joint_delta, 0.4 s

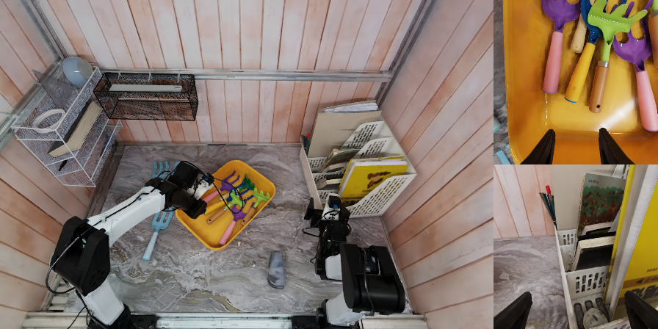R joints -4 91 12 71 4 0, 368 -344 126, 98 -15 -15, -15 -99 1, 89. L joints -27 103 76 -42 4 13, 363 105 102, 29 -23 -93, -65 -76 -1, 42. Camera -82 -72 933, 61 1 -79, 1 -100 0

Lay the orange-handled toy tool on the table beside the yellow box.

L463484505486518528501
